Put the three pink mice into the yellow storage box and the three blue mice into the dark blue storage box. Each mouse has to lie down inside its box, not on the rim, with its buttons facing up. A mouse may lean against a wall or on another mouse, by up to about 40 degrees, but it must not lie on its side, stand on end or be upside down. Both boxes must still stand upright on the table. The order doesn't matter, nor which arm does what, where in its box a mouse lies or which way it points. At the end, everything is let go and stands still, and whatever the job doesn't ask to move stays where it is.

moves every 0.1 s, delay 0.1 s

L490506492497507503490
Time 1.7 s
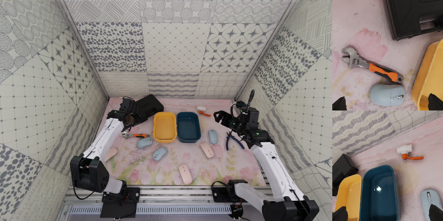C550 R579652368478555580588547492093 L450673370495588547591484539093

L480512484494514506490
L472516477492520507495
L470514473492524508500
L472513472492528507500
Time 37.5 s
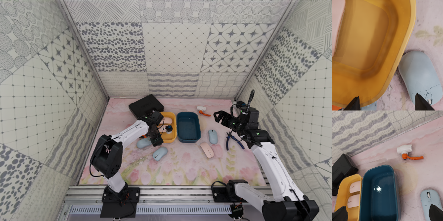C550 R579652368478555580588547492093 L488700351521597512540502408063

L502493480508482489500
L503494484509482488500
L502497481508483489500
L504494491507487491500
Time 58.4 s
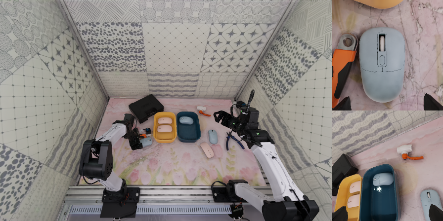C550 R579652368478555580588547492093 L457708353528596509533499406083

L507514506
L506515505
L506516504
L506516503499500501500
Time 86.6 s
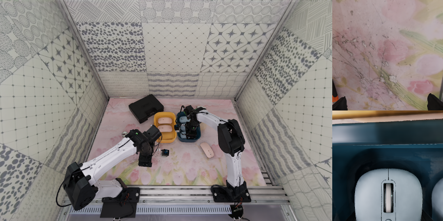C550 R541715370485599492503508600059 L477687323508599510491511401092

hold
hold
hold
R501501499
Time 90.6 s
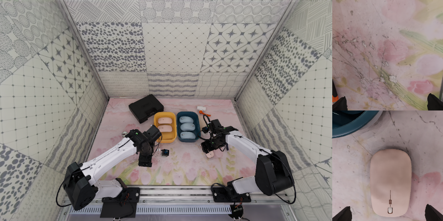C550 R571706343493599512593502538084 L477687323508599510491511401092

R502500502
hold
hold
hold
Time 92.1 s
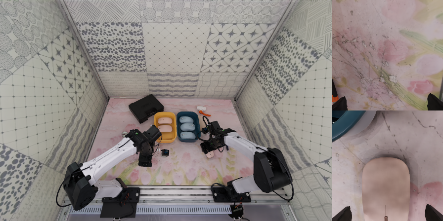C550 R572711345494599515593500537084 L477687323508599510491511401092

R497514502
R497514501
R497514501
R498511500498500500493
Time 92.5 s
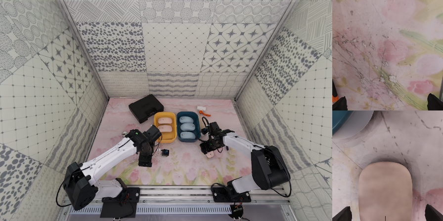C550 R572714345494599515593500537084 L477687323508599510491511401092

R498509500498500500493
R498506500
R498506499
R498506498
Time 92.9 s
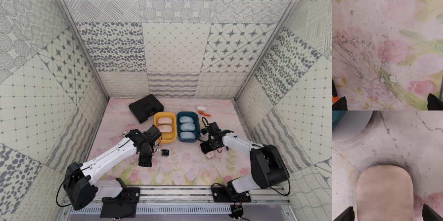C550 R572715346494599516593500537078 L477687323508599510491511401092

R498506498
R498505498498499500474
R499502499499499500474
R499501500500500500486
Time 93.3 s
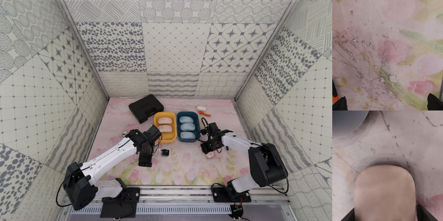C550 R572717346494599514593500537061 L477687323508599510491511401092

hold
hold
hold
R500500500500500500506
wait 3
R500478500499497500500
R500456500499493501500
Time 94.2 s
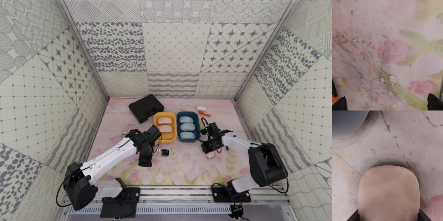C550 R572717346494599514593500537056 L477687323508599510491511401092

R496443502499488502500
R492438503500482503500
R485447499498480503500
R479456496496478503500
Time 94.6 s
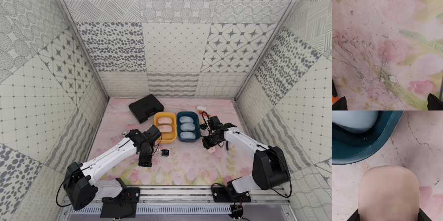C550 R570703349492599514589501545056 L477687323508599510491511401092

R470465497496477503500
R463472500495476503500
R466480500495480503500
R465483502496480503500
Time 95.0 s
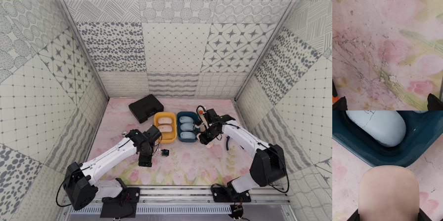C550 R561693351488599510578503562056 L477687323508599510491511401092

R463484503498480504500
R462484505499480505500
R459486506499480506500
R458488508499480506500
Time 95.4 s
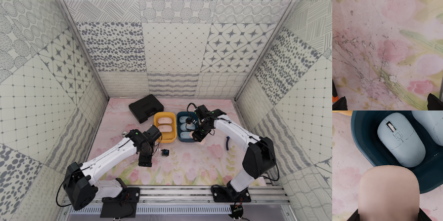C550 R549690355484599506566506575056 L477687323508599510491511401092

R459489507499480505500
R458490507500479506500
R458490506500479506500
R460490506500480506500
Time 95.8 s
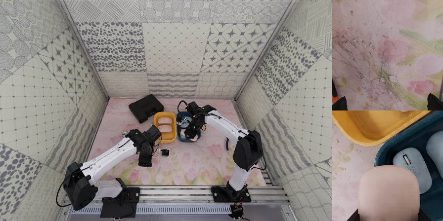C550 R537689359479598503551508586056 L477687323508599510491511401092

R458491506500480506500
R457492506500479507500
R459492505500480507500
R459494505500479507500
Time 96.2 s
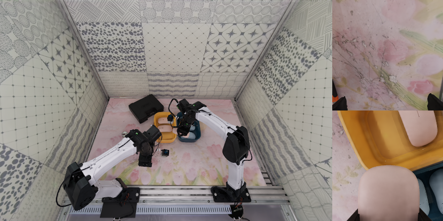C550 R523689363475597501534508594056 L477687323508599510491511401092

R459495505500479507500
R460496504500479507500
R465498501500481506500
R472499498499483505500
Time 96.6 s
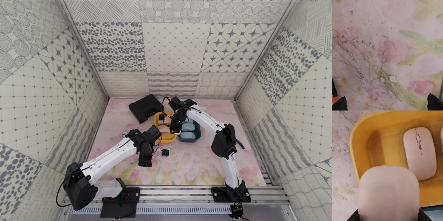C550 R510689368470595498517507598056 L477687323508599510491511401092

R478499497499486505500
R482498496499488505500
R485498496499490504500
R487496496499491504500
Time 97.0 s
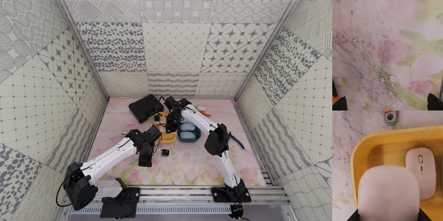C550 R504691370468595495505507600056 L477687323508599510491511401092

R489498495499493503500
R492500494498494503500
R492501494498495502500
R492503495498496503500
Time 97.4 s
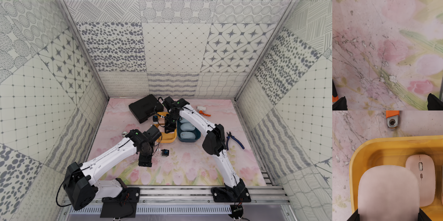C550 R502693370467594495501506600056 L477687323508599510491511401092

R492501495498496503500
R493499495499496503500
R494498495499496503500
R494498495499497503500
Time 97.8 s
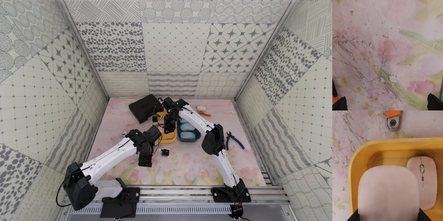C550 R501694370467594494501506600056 L477687323508599510491511401092

R495499495498497502500
R495499495498497502500
R496498495498497502500
R498497496
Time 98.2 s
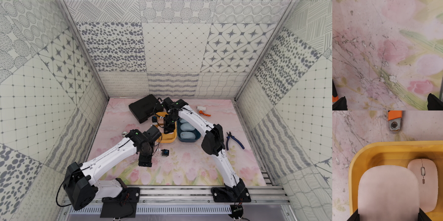C550 R500694370466594493499507600056 L477687323508599510491511401092

R499495498
R500496500
R500496500
hold
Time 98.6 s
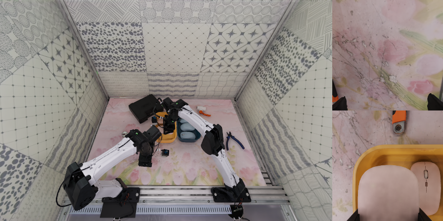C550 R499694369465593492497508600056 L477687323508599510491511401092

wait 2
R501513500499500497500
R501526500497500494500
R501537499495500492500
R501541499495500491500
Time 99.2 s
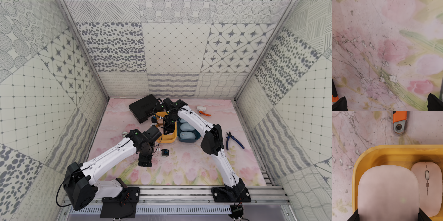C550 R499696369466593490497509600056 L477687323508599510491511401092

R502536499496500491500
R503521501499500493500
R503514502501500495500
R504512501501500496500
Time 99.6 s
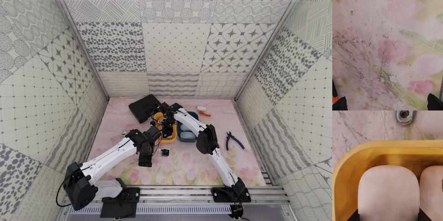C550 R498706369471595485497515599056 L477687323508599510491511401092

R504515501501500497500
R504517501500500497500
R504517501501500497500
R503513503
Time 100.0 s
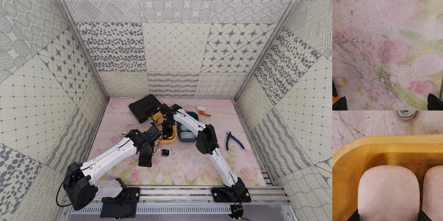C550 R499709368473595484497516599056 L477687323508599510491511401092

R504515502501500497500
R503512502
R503509502
R504509501501500497500
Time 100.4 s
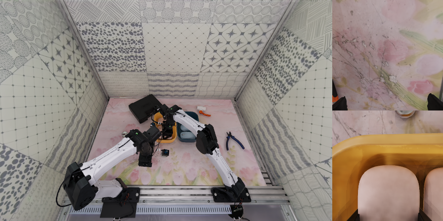C550 R498711369472595485497515599056 L477687323508599510491511401092

R505508501501500497500
R505508501501500497500
R505508501501500497500
R505507500501500497500
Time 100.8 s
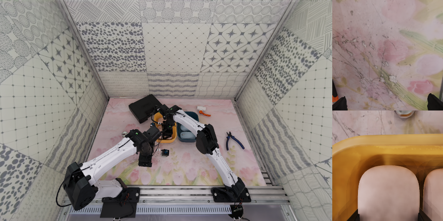C550 R498712369472595485497515599056 L477687323508599510491511401092

R504505501
R502502501
hold
hold
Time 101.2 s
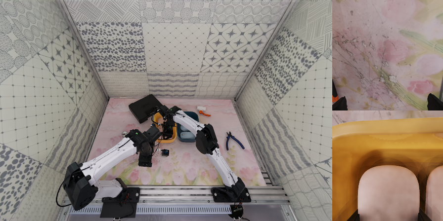C550 R500714369475596485497515599056 L477687323508599510491511401092

hold
hold
hold
R500499499500500500514
R500499499500500500508
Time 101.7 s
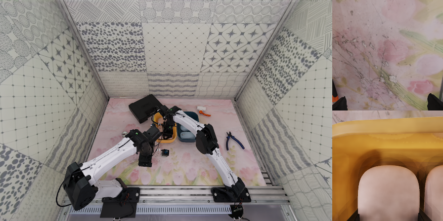C550 R500714369475596486497514599058 L477687323508599510491511401092

hold
hold
hold
hold
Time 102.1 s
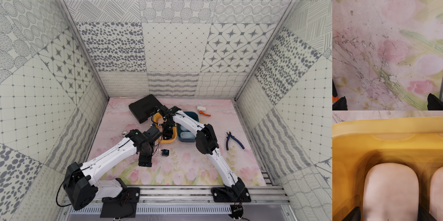C550 R500714369475596485497514599064 L477687323508599510491511401092

R500498501
R501480500501500501500
R502462499502500502500
R505449496505501500500
R508441494508501498500
R513444490511501493500
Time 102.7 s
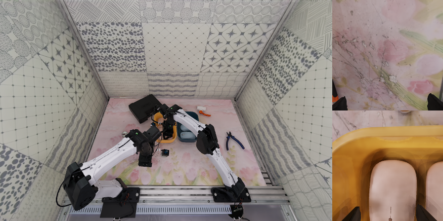C550 R500708368475596487497513599064 L477687323508599510491511401092

R516450488514502490500
R521459485516503488530
R526466484517504486530
R520478493513505490516
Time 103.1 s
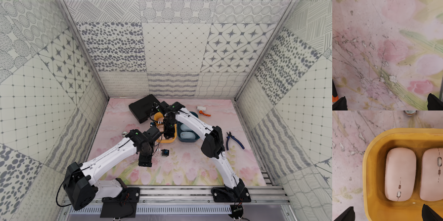C550 R503694364482598498496502600077 L477687323508599510491511401092

R511486503509505495500
R506496508505505497500
R505501507503504498500
R504501506502503499500
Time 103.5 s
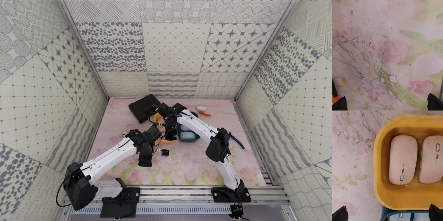C550 R507688360490599507496492600092 L477687323508599510491511401092

R503501505501503499500
R502499504
R501499504
R501498503
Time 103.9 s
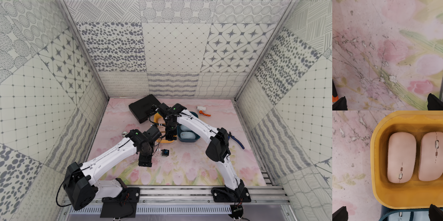C550 R508689361492599508498492600092 L477687323508599510491511401092

R500498502
R499499501
hold
hold
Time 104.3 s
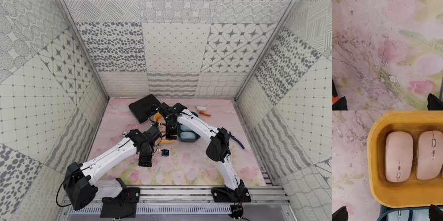C550 R508688361491599509499491600092 L477687323508599510491511401092

hold
hold
hold
hold
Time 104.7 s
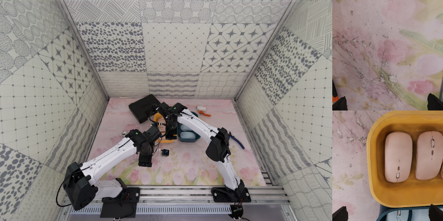C550 R508688362491599509499491600092 L477687323508599510491511401092

hold
hold
hold
hold
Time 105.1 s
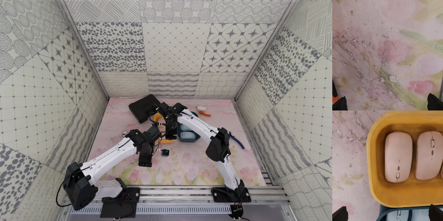C550 R508688362491599509499491600092 L477687323508599510491511401092

hold
hold
hold
hold
